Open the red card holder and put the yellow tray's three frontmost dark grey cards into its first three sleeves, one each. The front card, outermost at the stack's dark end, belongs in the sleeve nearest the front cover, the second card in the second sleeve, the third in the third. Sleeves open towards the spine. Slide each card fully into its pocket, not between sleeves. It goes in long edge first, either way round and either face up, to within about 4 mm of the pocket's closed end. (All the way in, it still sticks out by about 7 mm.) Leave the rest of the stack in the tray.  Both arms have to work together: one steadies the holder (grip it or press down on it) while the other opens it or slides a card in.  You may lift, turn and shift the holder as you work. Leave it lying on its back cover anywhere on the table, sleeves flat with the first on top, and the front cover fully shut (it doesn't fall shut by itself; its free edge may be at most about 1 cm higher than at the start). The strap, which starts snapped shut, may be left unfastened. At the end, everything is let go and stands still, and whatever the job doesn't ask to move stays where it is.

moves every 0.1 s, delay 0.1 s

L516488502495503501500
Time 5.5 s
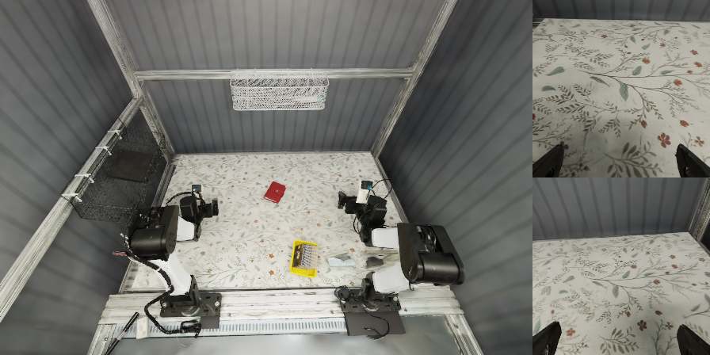C550 R584689390496532595600509501095 L424705392501547588600497501095

L532475503490505503500
L545464506488507504500
L546461505486507504500
L539483499481505505500
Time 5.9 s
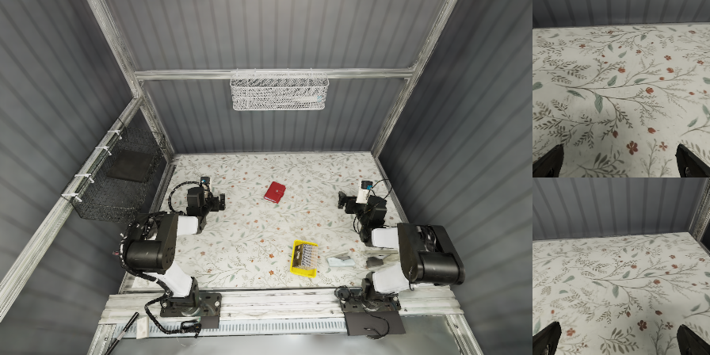C550 R584689390496532595600509501095 L439693397509551586600499490095

L536502492477504506500
L528510489479503506500
L529513491480503506500
L531516494481503506500
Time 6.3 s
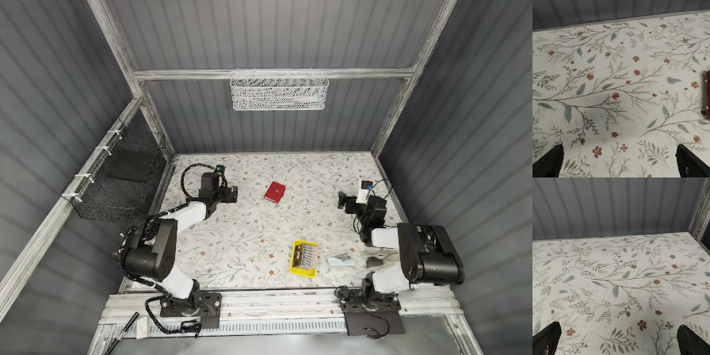C550 R584689390496532595600509501095 L451690397512565575599501483095

L533515497482503506500
L535514497483504506500
L535513498483504506500
L532513497484504506500
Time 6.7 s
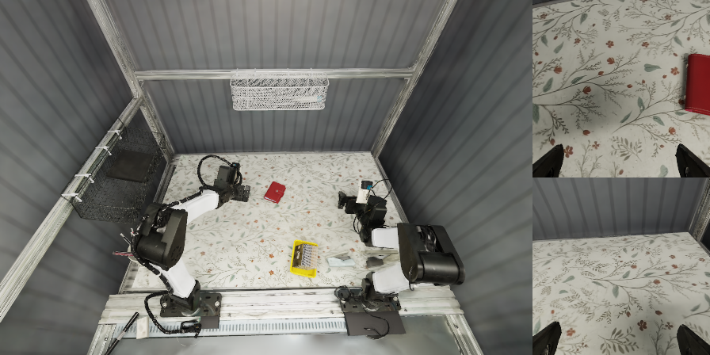C550 R584689390496532595600509501095 L465693398514576563597502476095

L533514496484504506500
L533515495483504506500
L532514496484504506500
L533514495484505506500
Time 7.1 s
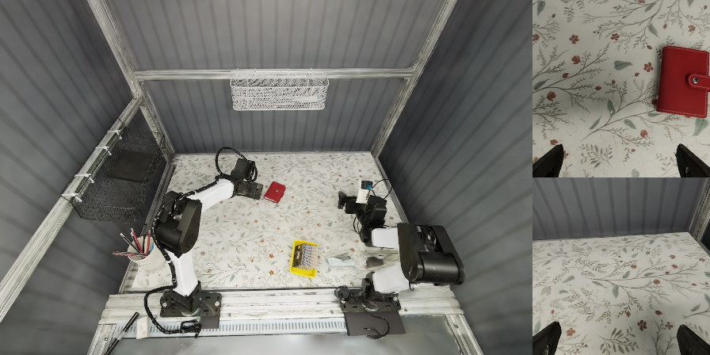C550 R584689390496532595600509501095 L480696401515585551595502468095

L532514493483505506500
L531513492483505506500
L520512490486504505500
L515512487487503505500
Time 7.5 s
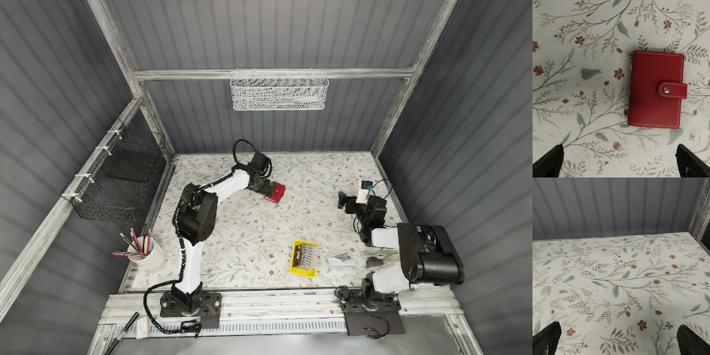C550 R584689390496532595600509501095 L490698403515590542593502463095

L512511487487503505500
L514510491489503504500
L513509490490503503500
L510509488490502503500
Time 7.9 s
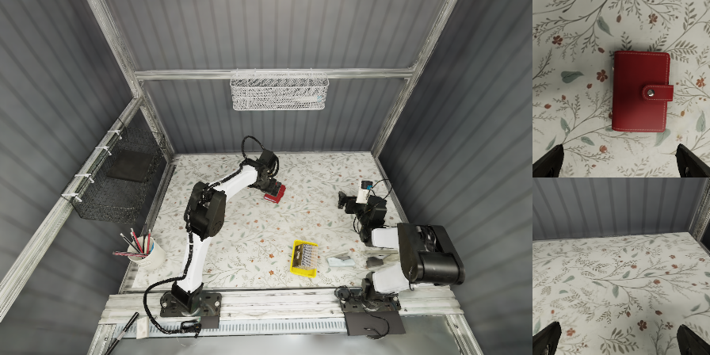C550 R584689390496532595600509501095 L495700403514593535592502460095

L508508489491502503500
L507507491492502503500
L507508490492502503500
L507508491492502503500
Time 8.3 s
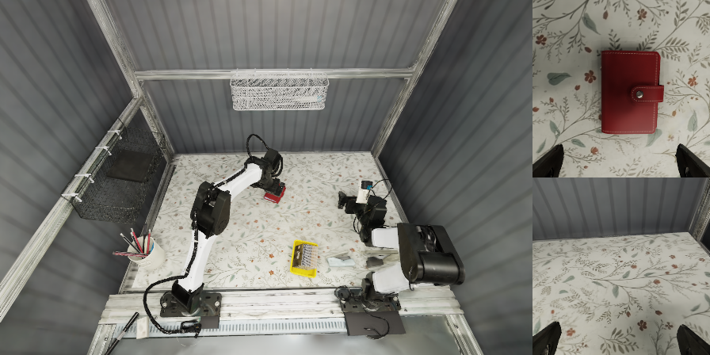C550 R584689390496532595600509501095 L498700403513594531591501458095

L506508490493502502500
L503507490493501502500
L500506489494501502500
L499505491495500502500
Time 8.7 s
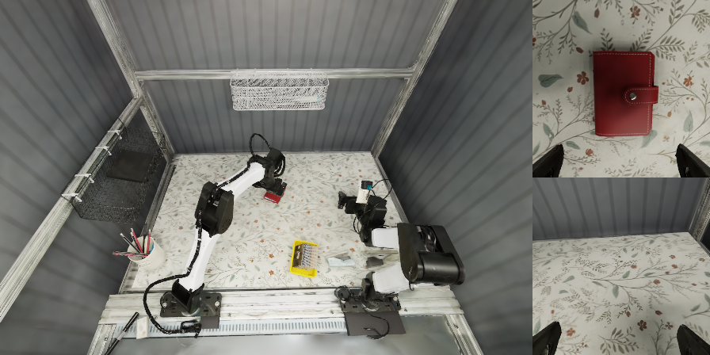C550 R584689390496532595600509501095 L499701403513595528590501457095

L499505491496500502500
L499505492496500502500
L500505492496500502500
L500505492496500501500
L500505493496500501500
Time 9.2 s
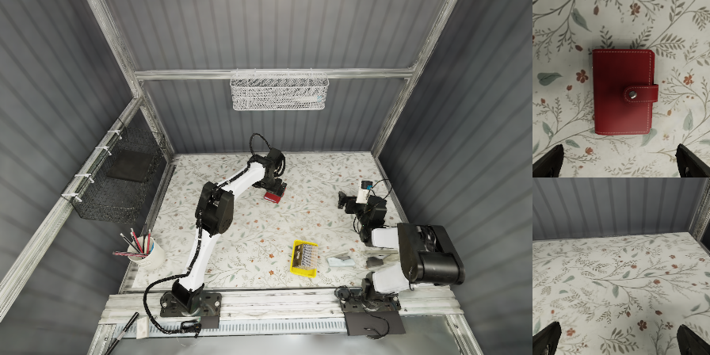C550 R584689390496532595600509501095 L499701402512595528590501457095

L500505493496501501500
L500505493497500501500
L500505493497500502500
L500505493497500502500
L500505493496501501500
L500505493496501501500
L499505493496500501500
L499505494497500502500
L499505494497500502500
L499505494497500501500
L500505493496501501500
L500505493496501501500
L499505493497500501500
L499505494497500502500
L499505494497500502500
L499505493497500501500
L500505493496501501500
L501517496495501502500
L503526498494501502500
L503532500494501502500
L503532500495501502500
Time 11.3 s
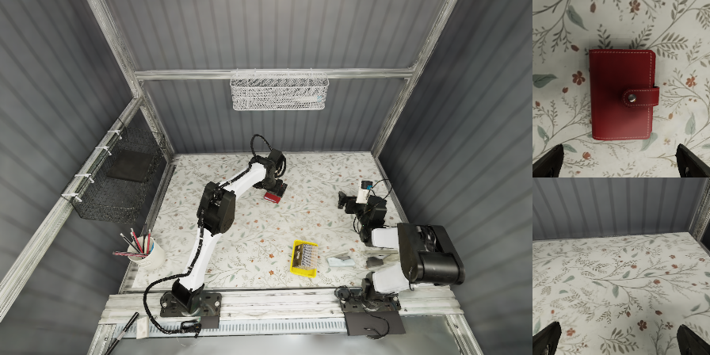C550 R584689390496532595600509501095 L500706402511596525590501457095

L503524501496501501500
L503516502
L503512502
L502511502
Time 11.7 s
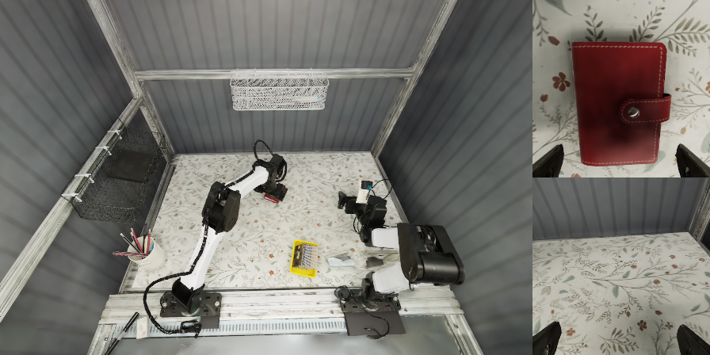C550 R584689390496532595600509501095 L501712403511597523590500457095

L502512501
L501514500
L501513500
L501512500
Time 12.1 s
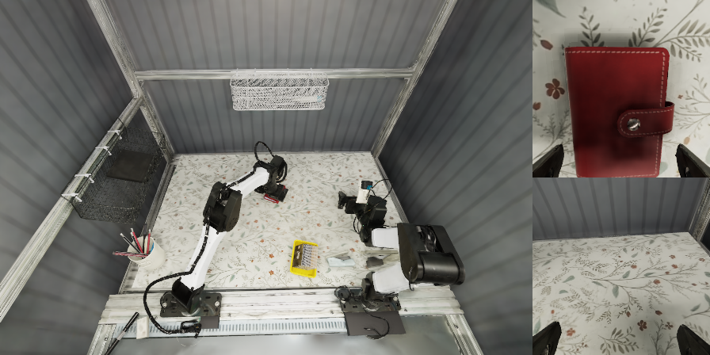C550 R584689390496532595600509501095 L501715404511597523590500457095

L501509499498501501495
L500507498498501501495
L500505498498501501492
L499504498498500501495
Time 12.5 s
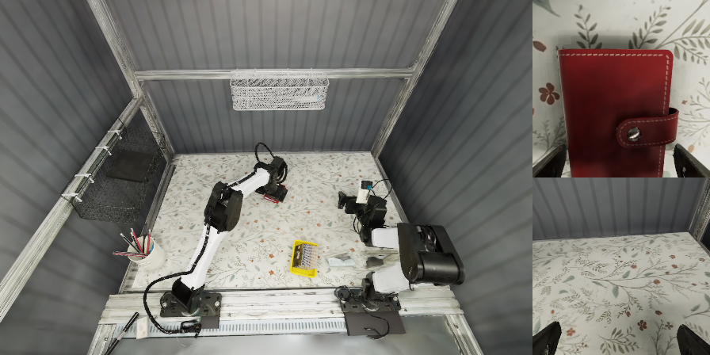C550 R584689390496532595600509501095 L502716404511597523590500457089

L499504498
L499504498
L499505497
L499505496
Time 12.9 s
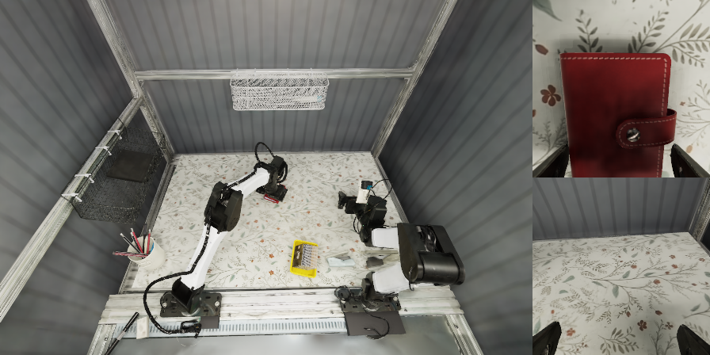C550 R584689390496532595600509501095 L502716405511597524590500457086

L498506496497501501495
L498506496497501501495
L498506496497500501492
L498506495497501501494
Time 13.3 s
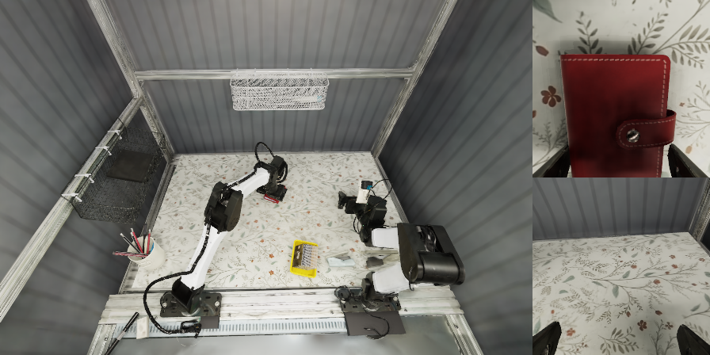C550 R584689390496532595600509501095 L502716405511597524590500457078

L498506496
L498506496
L499506495
L499506495
L499506495497501501495
L498506496497500501495
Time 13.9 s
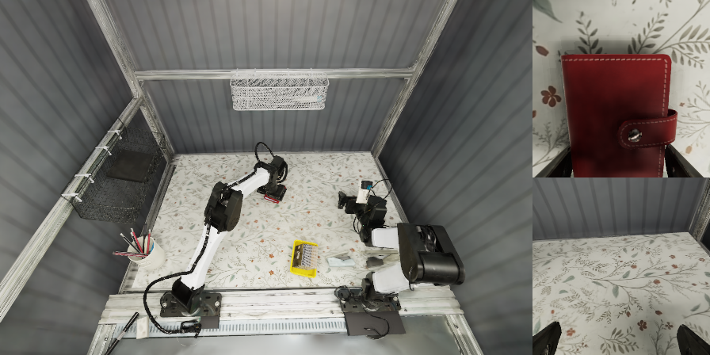C550 R584689390496532595600509501095 L502716405511597524590500457073

L498506496497500501492
L498506496497501501494
L498506496497501501495
L499506495497501501495
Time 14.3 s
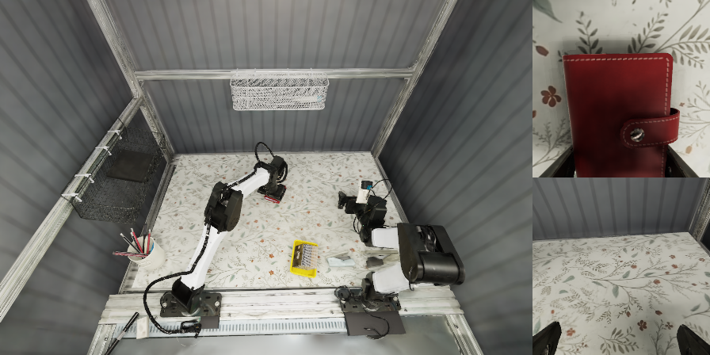C550 R584689390496532595600509501095 L502716405511597524590500457072

L499506495497501501505
L499506495
L498506495
L498506495
L498506496
L499506495
L499506495
L499506495
L498506496
L498506496
L499506495
L499506495
L499505495
L499506495
L499506495
L498506496
L498505496
L499506496
L499506495
L499505495
L499505495
L499506495
L499506495
L498505496
L498505496
R494501498499493498500 L500499486498497501500
R488502496498485496500 L502493476498493501500
R484502495497480495495 L502493463498487501500
R480500495498478494495 L504493450497483501500
R481496497499480495494 L505493453497485501500
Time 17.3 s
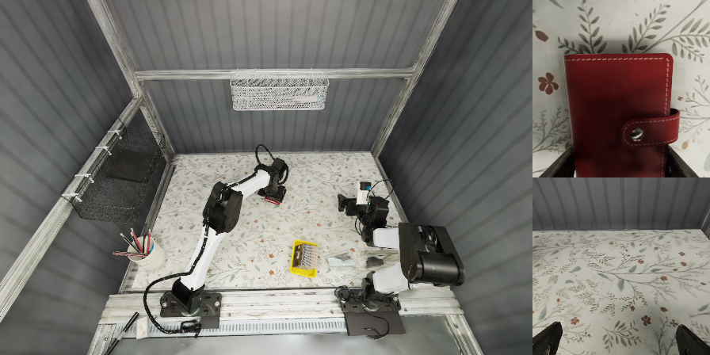C550 R581692388483537591599506516090 L503716396508597524594501466072

R480493498500480495492 L505493454497483500500
R481492498500479495494 L503492457499480500500
R483493498500481496500 L499492462499482500500
R483494497500480495495 L499492458499481501500
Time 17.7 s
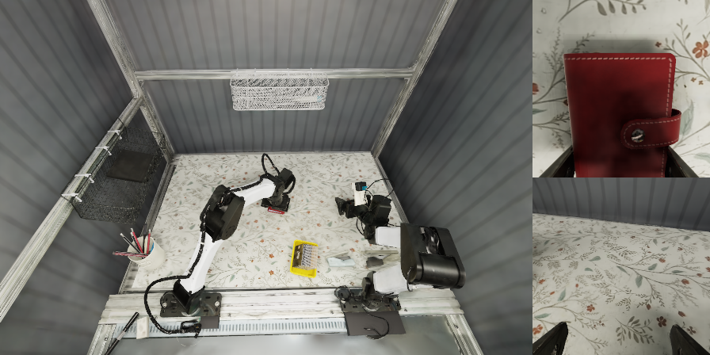C550 R577692388469539587595503532082 L506716384505597524598500480071

R481496495499479495495 L499491457500479501500
R483496496500481496500 L497491462500481501500
R482497495499479496495 L498491461500480501500
R480499493498477495495 L497491460500478501500
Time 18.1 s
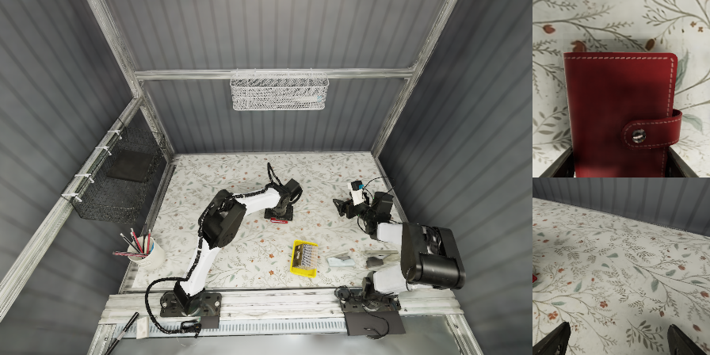C550 R573691387458541581589500546077 L509716374502597524600500493071

R478501492497474494493 L494494468501482502500
R476504490496473494500 L493497475501487502500
R476508487494472495493 L490499487501491502500
R476509485493472495500 L489502492500494502500
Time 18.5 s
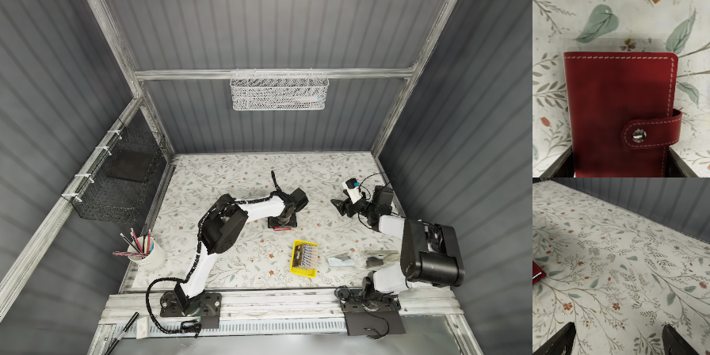C550 R568690387443545569576494565068 L510716367500597526600498506071

R475508484493472496494 L489502492499496503514
R475508482493472496500 L489502491499498503506
R475508480493471496493 L490502491499498504512
R473508479492471496495 L491500493499499503507
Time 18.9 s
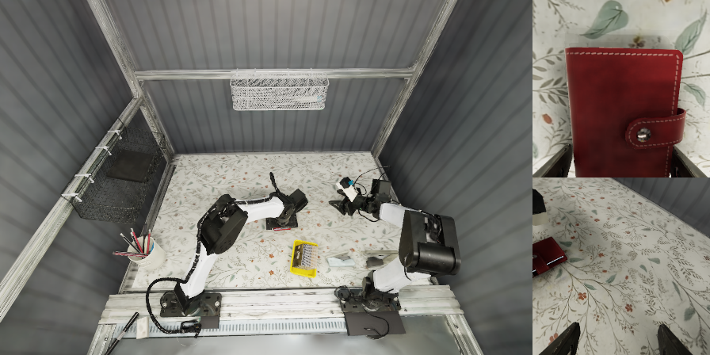C550 R563691386433552553558492581060 L510717367500597526600498508082

R473507478492471497493 L490499493499499504506
R473507476491471497495 L491499493499499504500
R474506475491471498493 L491498494499499503500
R475505473490472498495 L491498494499499503500
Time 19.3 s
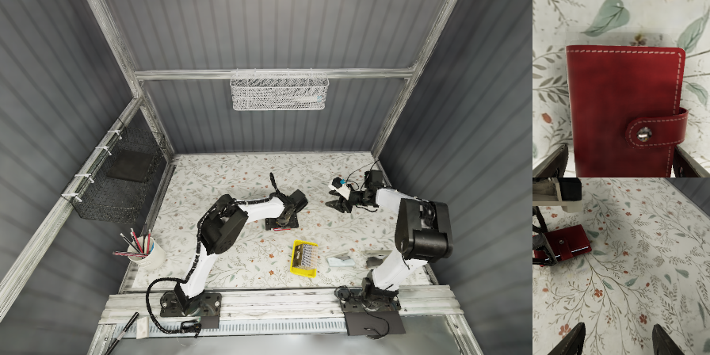C550 R556693385425560529530491595050 L509717367499597525600498508087

R481503475491479500500 L491498494499499503500
R483502474491481500495 L491498494499499503500
R484502476491483500500 L491498494499499503500
R484502479491483500500 L491498493499499503500
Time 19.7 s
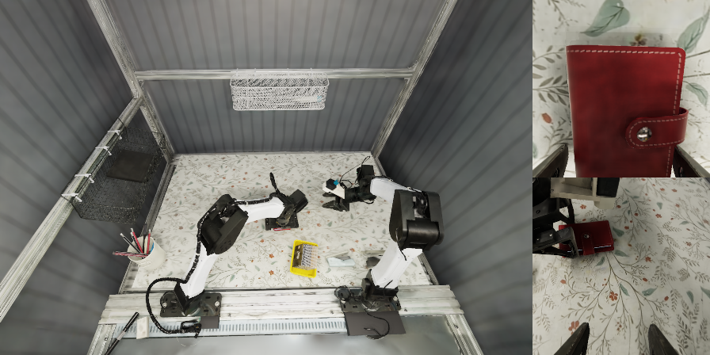C550 R552693382423563514512492599044 L509717366499597525600498508087

R488502481491488500500 L491498493499499503500
R490503480491489500500 L491498494499499503500
R491502481491488499500 L491498494499499503500
R489502482490487498500 L492498494499499503500
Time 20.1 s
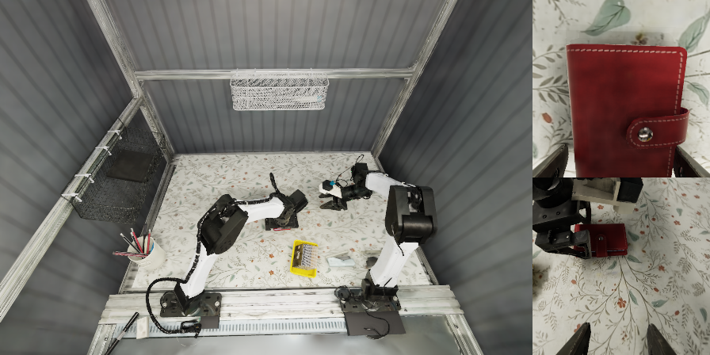C550 R549694381423564505501493600044 L509717366499597525600498508087

R489503482490487498500 L492498494499499503500
R492502480490490498500 L492498494499499503500
R496502481490494499500 L492498494499499503500
R498501482491497500500 L492498494499499503500
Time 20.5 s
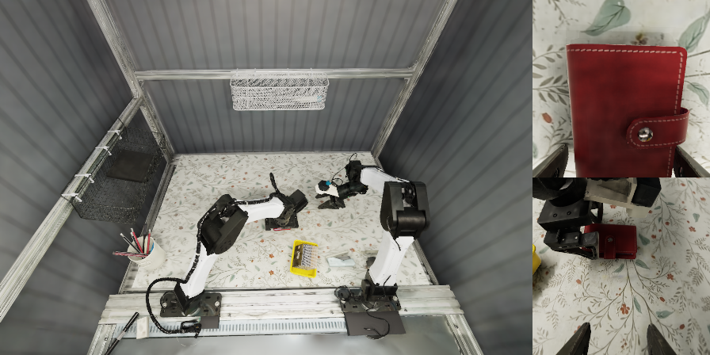C550 R547694380425566498492494599044 L509717366499597525600499509087

R498501485491498501500 L492498495500499503500
R498501486491498501500 L493497495
R498500486491498501500 L494497496
R498500487491499501500 L494497497
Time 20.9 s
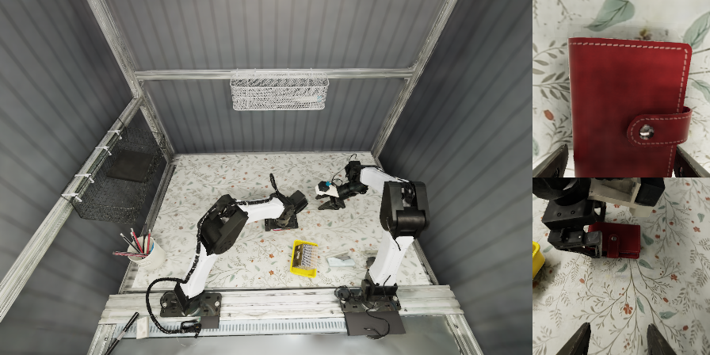C550 R547694380425566497491494599044 L509717366498597525600499509087

R498500487492499501500 L494497498
R498500487492499501500 L495497498
R498500487492499501500 L495497498
R498500487492499501500 L495497498
R498500487492499501500 L495497498
R498500487492499501500 L495497498
R498500488492499501500 L495497498
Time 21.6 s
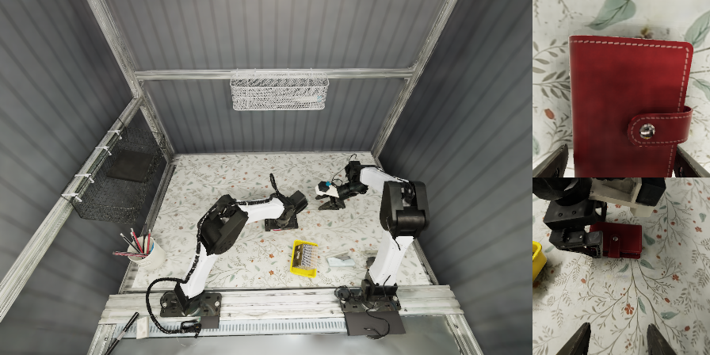C550 R547694379425566496491496599044 L509717365498597525600500509087

R498500490493499501500 L495497499
R498499493495499501500 L497496500
R498498495497500501500 L498496501
R498498496 L499497502
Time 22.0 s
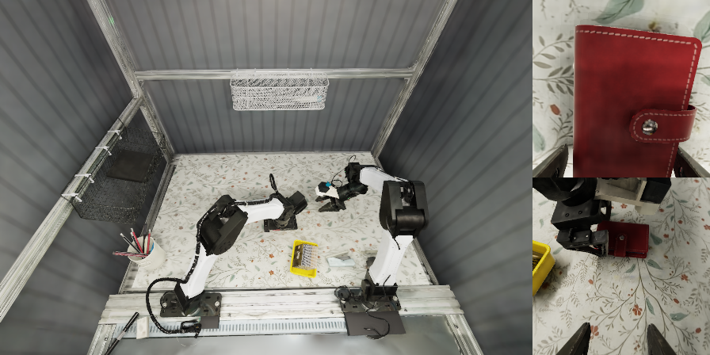C550 R547695377425566493490500600044 L508717364497597524600501509087

R498498497 L500497502
R498499497 L500497502
R498498497 L500497502
R498499497 L500497502
R498498497 L500497502
R498498497 L500497502
R498499497 L500497502
R498499497 L500490502
R498498497 L501482502
R498498497 L501478503
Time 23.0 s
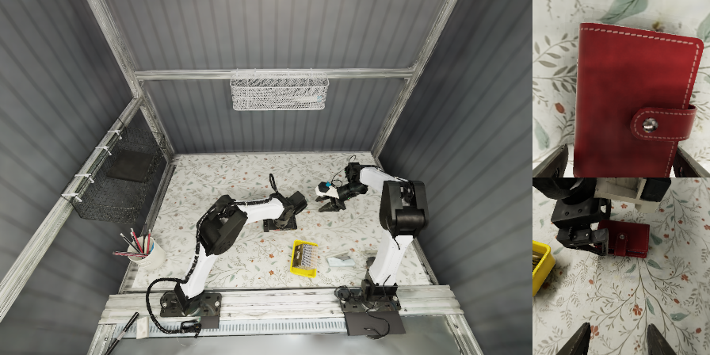C550 R547695377425566493490500600044 L506716364495597524600503510088

R498498497 L504475504
R498499497 L505478507499502492495
R498498497 L503482508497504486495
R498499497 L502488508494506480490
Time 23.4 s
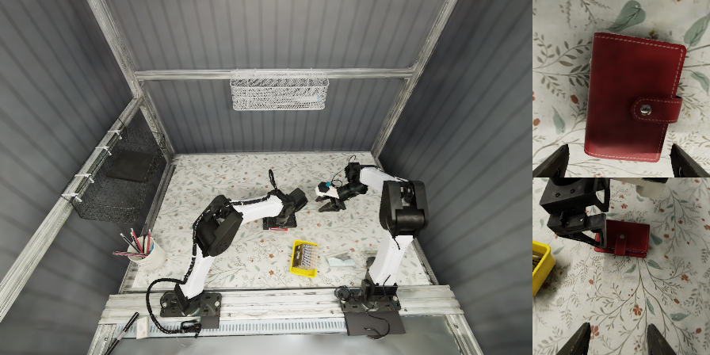C550 R547695377425566493490500600044 L506710364498597524600500509083

R499499497 L501493510492507477490
R499499497 L506497512491508474490
R499498497 L511497511491510471490
R499498497 L514496510492511470490
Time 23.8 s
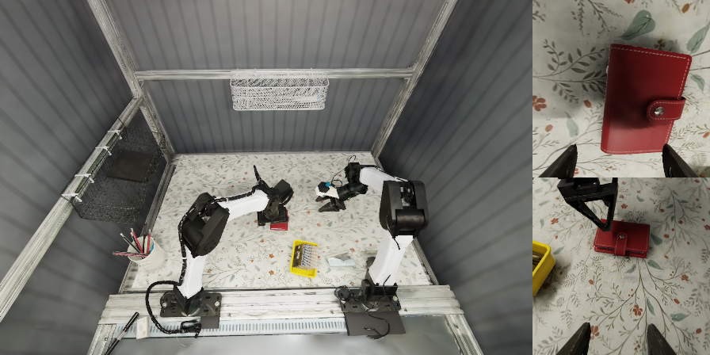C550 R547695377425566493490500600044 L501709366516598515598483508068

R499499497 L515493510493512469490
R486503496 L516490511494512468490
R473508495498502501500 L516489511494512467490
R463513494498504501500 L516490510496511467490
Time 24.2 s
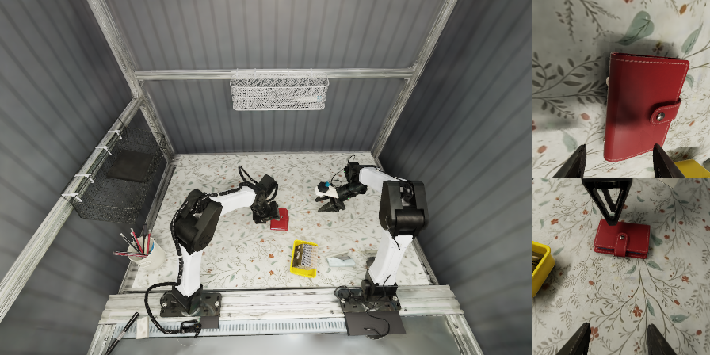C550 R544696376425566492489500599044 L500710369539592504592461507053

R461514495499506501500 L517491509497511468490
R462508502502508501500 L519495507499510469490
R463504508504509501500 L521497508500508470490
R463503509504509501500 L521502507501507472490
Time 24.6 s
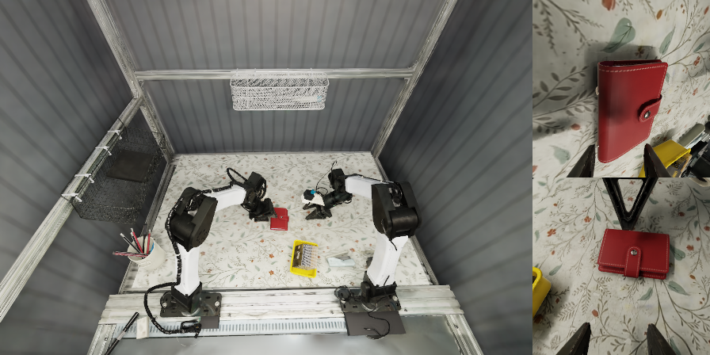C550 R531703372425566490491505599044 L501709370559581499581441505037

R464505509504509501500 L519505507501506474490
R476501510504508501500 L517504507501505480490
R479500510504508501500 L514503507502504485490
R481500511504507501500 L513503507502504488490
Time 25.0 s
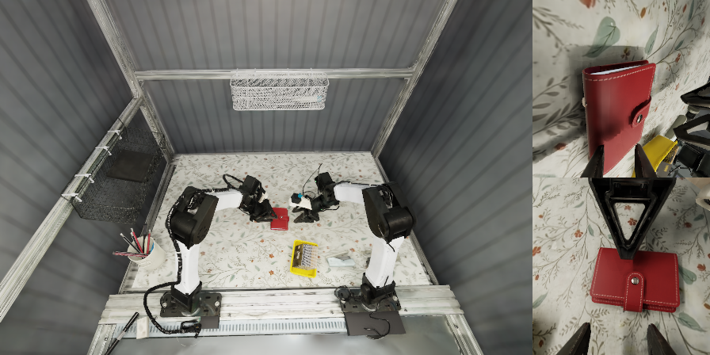C550 R521706371425566493495504600044 L503710371570571499571430503022

R481502508503506501500 L510505504501503490490
R482501506503505501500 L509507503499503492491
R490501505502505501500 L507509502499503493493
R497501506501504500500 L507510503499503493495
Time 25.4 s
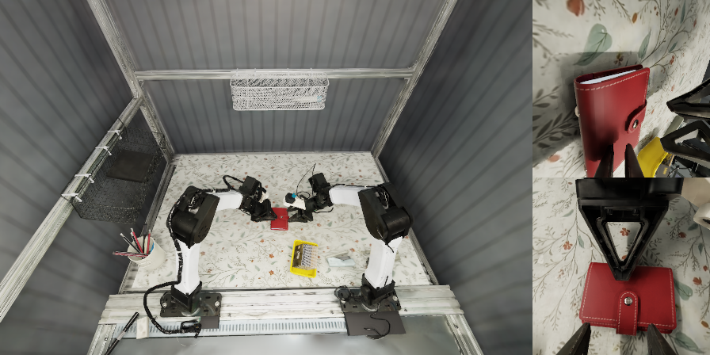C550 R516707372425566497498503600044 L504711372571570499570429502007

R500501505501504500500 L506511503499503493495
R500500505502503500500 L505511503500503493500
R500500505502502500500 L504511502499503493500
R500500504 L503514502499503493500
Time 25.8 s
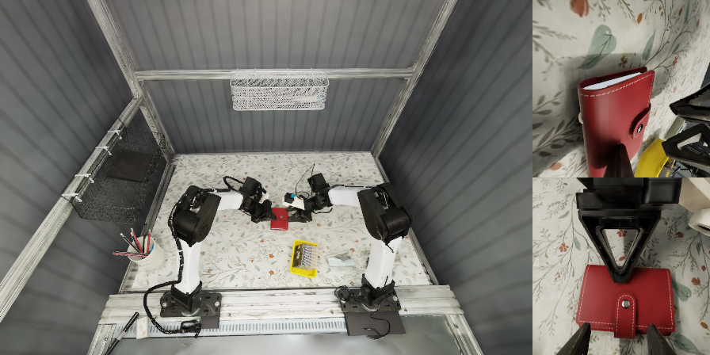C550 R516707373425566498499503600044 L504712372572569499569428502000

R500500503 L502517502499503494500
R500500503 L502518502500503495500
R500500503 L502518502500502496500
R500500502 L502518502500502497500
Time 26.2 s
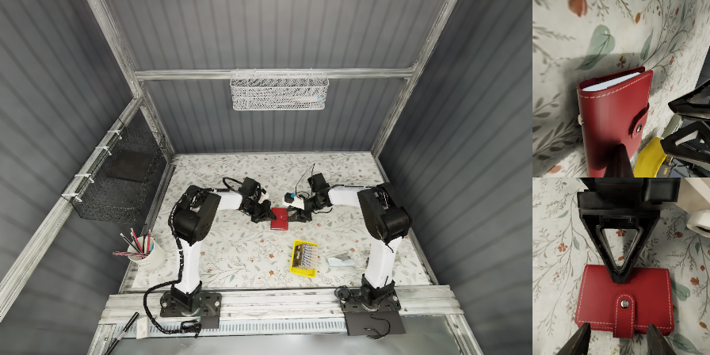C550 R516707373425566498500502600044 L504712372575566498566425502000

L501518502500502498500
L501518501
L501518501
L501518501
